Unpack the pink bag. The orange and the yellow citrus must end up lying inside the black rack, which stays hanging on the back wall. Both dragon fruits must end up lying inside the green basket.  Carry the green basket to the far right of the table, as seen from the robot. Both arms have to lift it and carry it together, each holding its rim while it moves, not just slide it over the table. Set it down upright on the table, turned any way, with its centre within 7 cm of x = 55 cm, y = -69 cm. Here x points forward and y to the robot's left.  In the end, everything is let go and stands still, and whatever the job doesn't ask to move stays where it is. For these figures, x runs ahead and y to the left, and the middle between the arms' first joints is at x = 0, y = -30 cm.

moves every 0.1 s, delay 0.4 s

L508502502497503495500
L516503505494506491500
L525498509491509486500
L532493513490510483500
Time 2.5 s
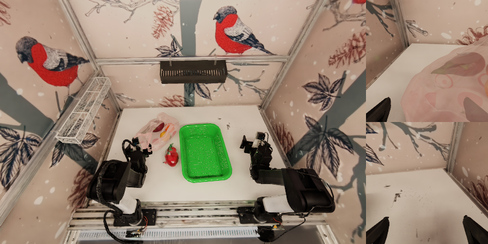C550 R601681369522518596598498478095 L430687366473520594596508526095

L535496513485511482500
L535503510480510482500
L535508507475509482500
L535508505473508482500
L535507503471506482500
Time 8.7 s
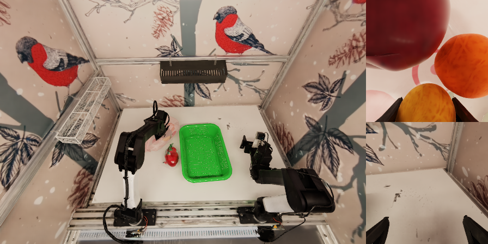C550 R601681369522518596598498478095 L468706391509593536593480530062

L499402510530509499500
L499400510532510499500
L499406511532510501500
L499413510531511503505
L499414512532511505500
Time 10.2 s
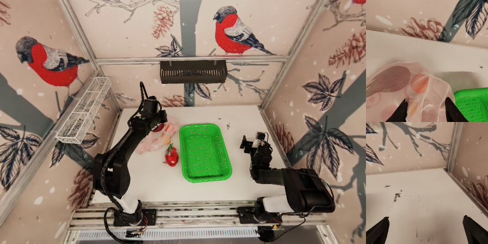C550 R601681369522518596598498478095 L468659395518563575596474498045

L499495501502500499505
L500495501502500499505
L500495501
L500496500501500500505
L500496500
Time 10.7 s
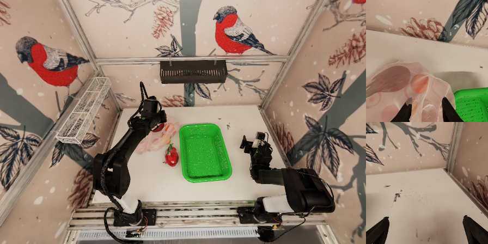C550 R601681369522518596598498478095 L468659395518563575596474498037

L500497500501500500505
L500497500501500500505
L500497500
L500498499501500500505
L500498499
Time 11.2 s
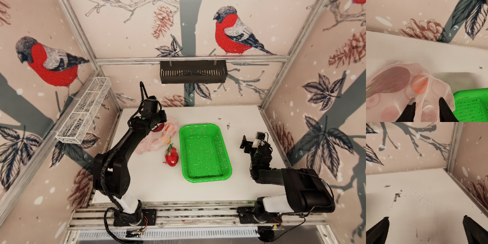C550 R601681369522518596598498478095 L468659396519563576596474498030

L500498499500500500505
L500501500500500500505
L500502500
L500502500499500500505
L500503500
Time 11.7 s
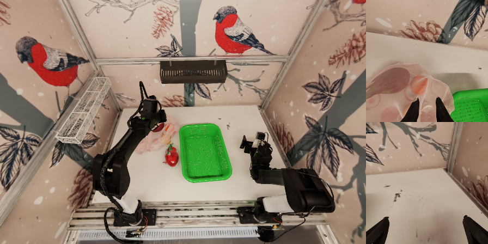C550 R601681369522518596598498478095 L468658396519562576596473498021

L500502500499500500505
L500502500499500500505
L500502500
L500502500499500500505
L500502500
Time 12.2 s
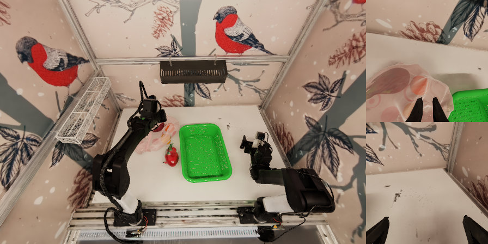C550 R601681369522518596598498478095 L468658396519562577596473498014

L500502500499500500505
L500502500499500500505
L500502500
L500502500499500500505
hold
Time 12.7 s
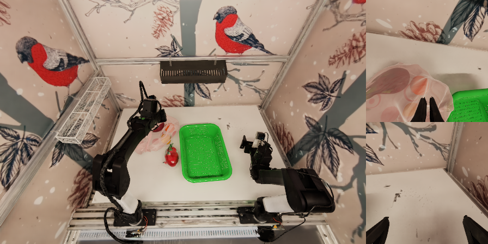C550 R601681369522518596598498478095 L468658396519562577596473498006

L500501500500500500505
hold
hold
L499511489494495495540
L498522477488489490540
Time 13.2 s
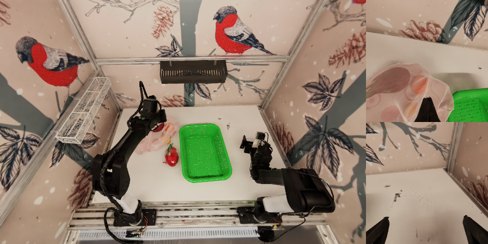C550 R601681369522518596598498478095 L468658395519562576596473498000

L497535461481482485540
L495541450477477481540
L496535449478475481540
L495531452480474483528
L498523463485479487512
L499518472489484490500
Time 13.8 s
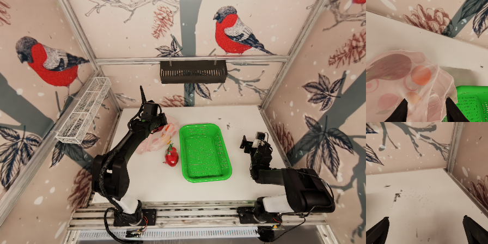C550 R601681369522518596598498478095 L467666389517570570593465511057

L499510482493489494500
L498505489496493497500
L498502492498496499500
L498502493
L498502493
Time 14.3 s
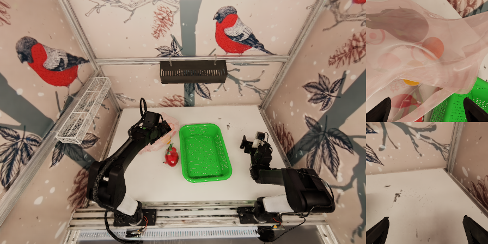C550 R601681369522518596598498478095 L467675376516580558581455539094

L498502493
L498501494
L498501496
L499501498
L499501499
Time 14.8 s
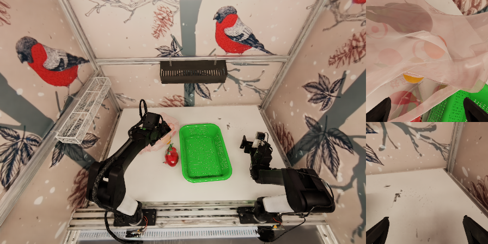C550 R601681369522518596598498478095 L467676374516580557577453544094

hold
hold
hold
L501511504497500501500
L502522507494500502500
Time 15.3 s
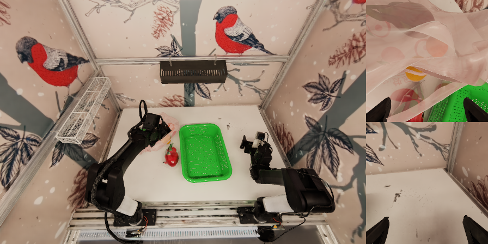C550 R601681369522518596598498478095 L466676373515581557577454545094

L503539513489500503500
L505552519486500504500
L506553523486499503500
L506550523488499503500
L505541521491499502500
L504536519493500502500
L503528516495500501500
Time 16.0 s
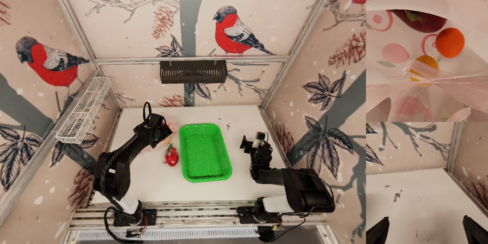C550 R601681369522518596598498478095 L467689376512588547578463550094

L503522515496500501500
L502514511
L502508509
L501505505
L500504505
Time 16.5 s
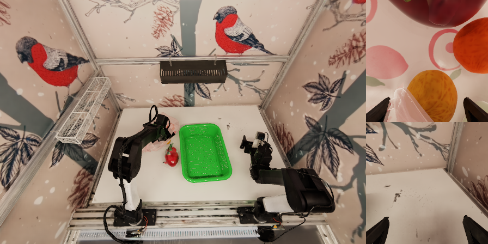C550 R601681369522518596598498478095 L469705381508593535579472554094

L500505505
L500505505
L500505503
L500504501
L500502500
hold
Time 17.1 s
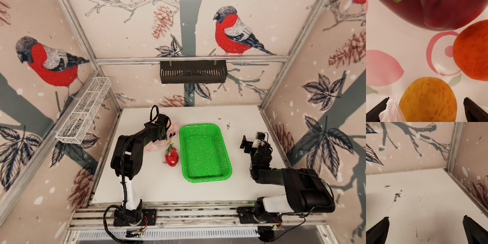C550 R601681369522518596598498478095 L469706383508593535579473555094

hold
hold
hold
L500501499500500500495
L500500499500500500495
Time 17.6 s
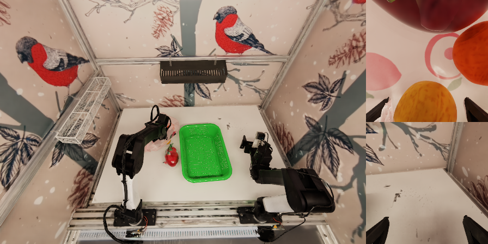C550 R601681369522518596598498478095 L469707384508594534579473555094

L500500500500500500490
L500500499500500500490
L500500499500500500490
L500500499500500500490
L499500500500500500490
L500500500500500500490
L500500499500500500490
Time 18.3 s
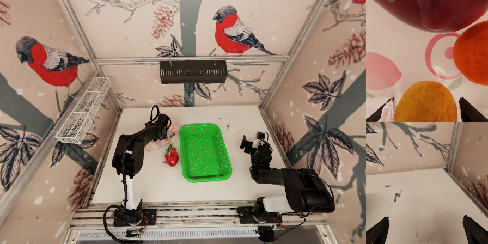C550 R601681369522518596598498478095 L469707384508594534579473555080

L500500499500500500490
L500500500500500500490
L500500500500500500490
L500500500500500500490
L500500500500500500495
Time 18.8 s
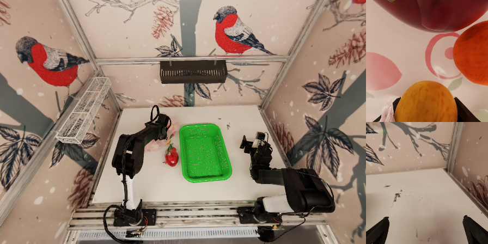C550 R601681369522518596598498478095 L469707384508594534579473555065

L500483503506503500495
L500467506512507500495
L499442507520510500505
L499418509527512500500
L500403513533513500500
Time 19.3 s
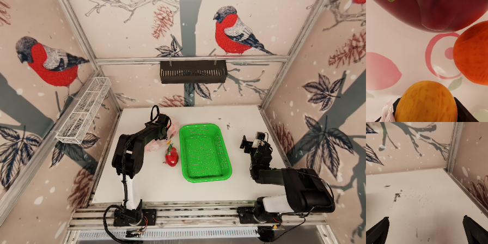C550 R601681369522518596598498478095 L469707384508594534579473555063

L500401515534513502500
L498407516534513505500
L497412517534513508500
L497411521535513511500
L497406524537513513500
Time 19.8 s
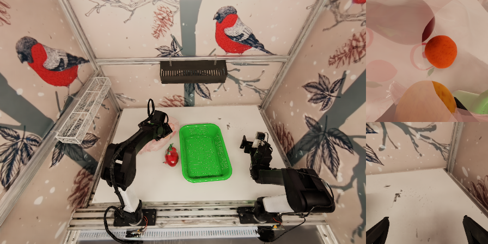C550 R601681369522518596598498478095 L470686385513583553584462538063

L497399528539512515500
L498390530542512516500
L497385529543510517500
L497383527544508518500
L497382524544506519500
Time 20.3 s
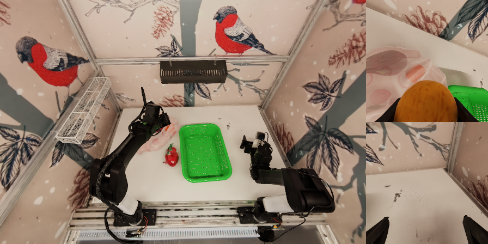C550 R601681369522518596598498478095 L470662389518565574591461513063

L497384523543504519500
L497394522540502519500
L496407521536501518500
L498429516528500514500
L499444511522501510500
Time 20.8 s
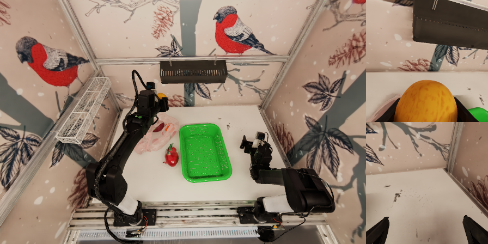C550 R601681369522518596598498478095 L470627400520531593597483485063

L500457504517501506500
L499465500513501503500
L498470498511500501500
L499471498511501500500
L498472499510501500500
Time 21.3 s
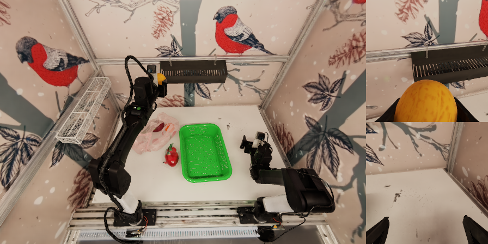C550 R601681369522518596598498478095 L470605408519507598598505481063

L498473499510500499500
L499475498509501499500
L501482498507501499500
L501489498504501499500
L501494499
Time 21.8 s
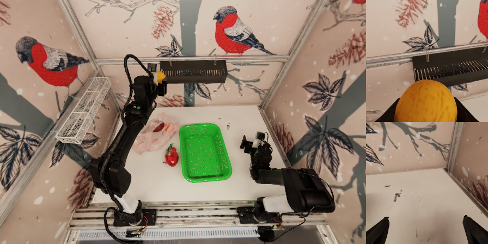C550 R601681369522518596598498478095 L470603408519505598598508481063

L500498499
hold
hold
hold
hold
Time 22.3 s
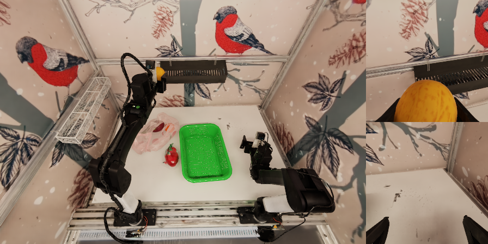C550 R601681369522518596598498478095 L469597408519497598598509481063

hold
L501510512496500501500
L502519524493500501500
L505526543491501502500
L508535557490501502500
L511536565493501501500
L513534565497501500500
L512530551
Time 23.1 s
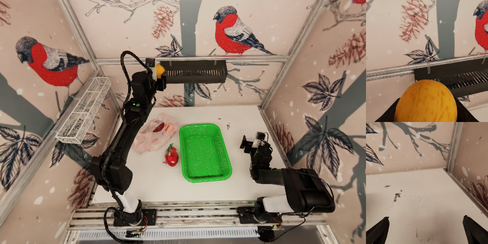C550 R601681369522518596598498478095 L470595412520496598598509481063

L509526537
L505522523
L504517516
L501513512499499500500
L499511511500498500500
